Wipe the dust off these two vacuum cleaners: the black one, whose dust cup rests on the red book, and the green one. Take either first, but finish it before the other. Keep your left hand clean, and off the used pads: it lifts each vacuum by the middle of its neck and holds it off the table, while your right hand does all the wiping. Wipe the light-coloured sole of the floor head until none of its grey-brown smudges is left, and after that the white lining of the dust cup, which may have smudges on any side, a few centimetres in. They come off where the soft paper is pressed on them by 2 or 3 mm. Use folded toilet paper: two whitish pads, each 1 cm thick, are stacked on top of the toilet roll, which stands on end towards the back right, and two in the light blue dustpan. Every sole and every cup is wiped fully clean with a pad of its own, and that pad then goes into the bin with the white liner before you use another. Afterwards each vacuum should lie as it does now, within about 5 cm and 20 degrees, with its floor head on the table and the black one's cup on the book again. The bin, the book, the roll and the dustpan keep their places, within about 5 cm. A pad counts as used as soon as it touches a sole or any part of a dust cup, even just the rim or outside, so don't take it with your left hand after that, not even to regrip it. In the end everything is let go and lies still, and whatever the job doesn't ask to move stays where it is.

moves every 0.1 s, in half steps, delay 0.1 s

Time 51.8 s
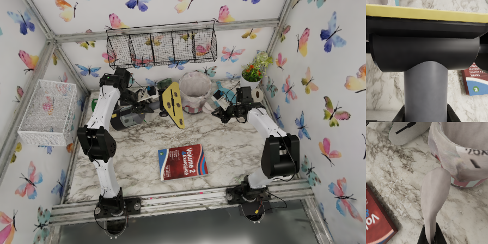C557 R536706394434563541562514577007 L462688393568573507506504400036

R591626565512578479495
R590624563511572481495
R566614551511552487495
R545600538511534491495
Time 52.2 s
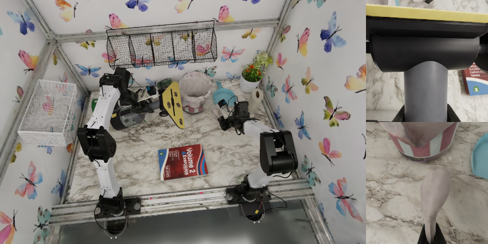C557 R547728400459569559585506553007 L462688393568573507506504400036

R528568528512520495495
R520548524512514497495
R515526517510510499495
R513516509508508499495
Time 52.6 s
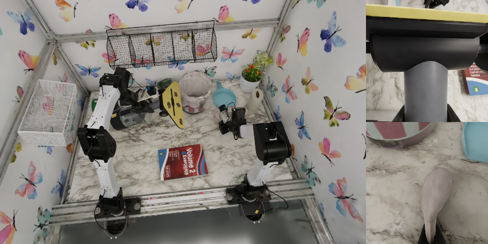C557 R550739403466569563589503545007 L462688393568573507506504400036

R514512503504506498495
R512516497500506498495
R512520495498506498540
R513522493498506498540
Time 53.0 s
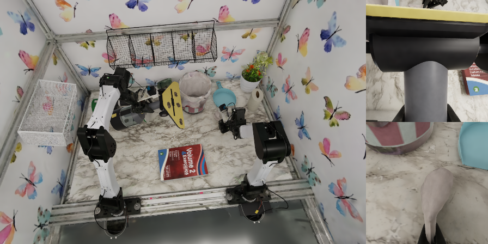C557 R550739405466566567589501545013 L462688393568573507506504400036

R513520493496504498540
R510514495498504498516
R506504500500502498509
hold
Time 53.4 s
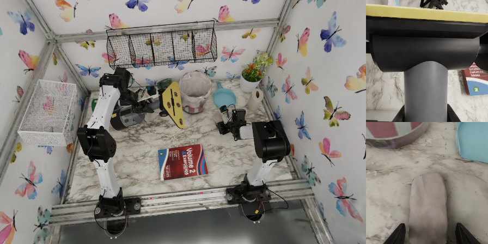C557 R552741404468567567590501543059 L462688393568573507506504400036

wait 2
R500478494
R503454488
R512438471
R519424457
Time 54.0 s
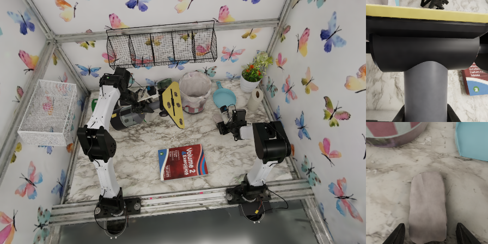C557 R553739403469568567591500542060 L462688393568573507506504400036

R515448463
R504482468494496500500
R496508476490494501500
R494510479490494501500
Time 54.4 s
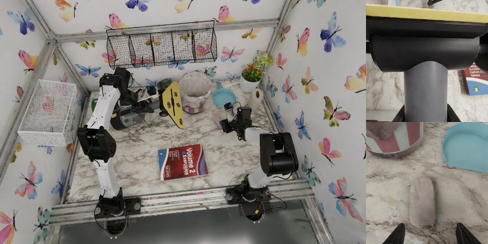C557 R556730401470565570592499540060 L462688393568573507506504400036

R493506483494494502500
R495502488496494502500
R495500492
R496496496
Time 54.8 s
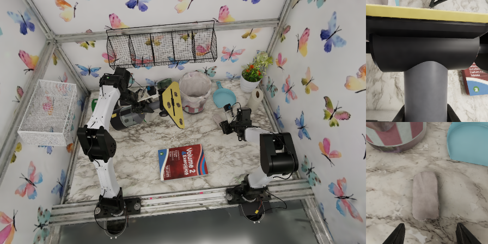C557 R555732399469568567591501541060 L462688393568573507506504400036

R498494498
R498494500
R500492502
R500496502
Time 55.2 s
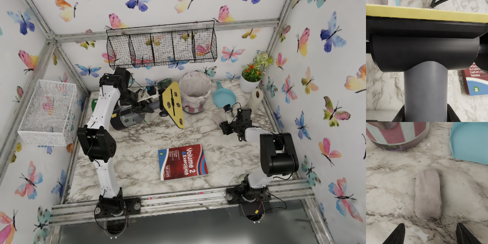C557 R555732398468568566590501543060 L462688393568573507506504400036

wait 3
R488508521
R477518540500498500500
R472530554
R471530562
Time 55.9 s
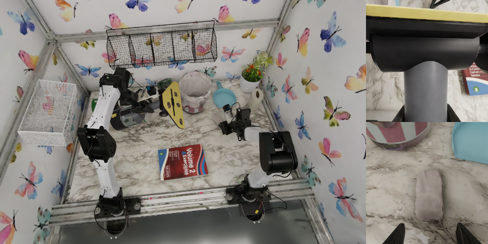C557 R553734399467569564590502544060 L462688393568573507506504400036

R482524553508502499500
R489522543510504499500
R495512534510504499500
R496502528508504501500
